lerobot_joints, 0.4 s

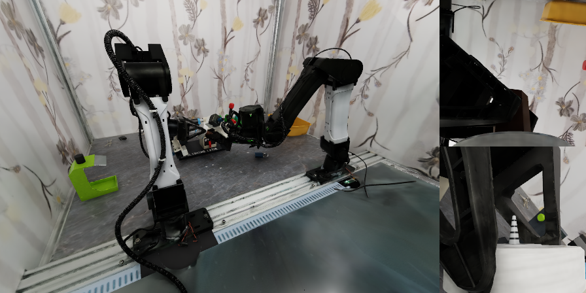R joints 68 104 42 51 30 -34, 250 100 144, 78 60 -17, 56 -55 63, 19. L joints -1 102 63 -71 80 -77, 260 134 170, -11 -98 -18, 99 -8 -12, 63. Camera -328 326 430, 80 -37 -48, -42 -91 0
{"right_j1.pos": 68.0, "right_j2.pos": 104.0, "right_j3.pos": 42.3, "right_j4.pos": 51.2, "right_j5.pos": 30.2, "right_j6.pos": -33.9, "right_grip.pos": 20, "left_j1.pos": -1.2, "left_j2.pos": 101.6, "left_j3.pos": 62.8, "left_j4.pos": -71.1, "left_j5.pos": 80.2, "left_j6.pos": -76.8, "left_grip.pos": 67}

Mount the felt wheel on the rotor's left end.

{"right_j1.pos": 68.0, "right_j2.pos": 103.8, "right_j3.pos": 42.4, "right_j4.pos": 51.2, "right_j5.pos": 30.1, "right_j6.pos": -33.9, "right_grip.pos": 36, "left_j1.pos": -1.3, "left_j2.pos": 101.4, "left_j3.pos": 62.6, "left_j4.pos": -71.6, "left_j5.pos": 79.4, "left_j6.pos": -77.1, "left_grip.pos": 24}
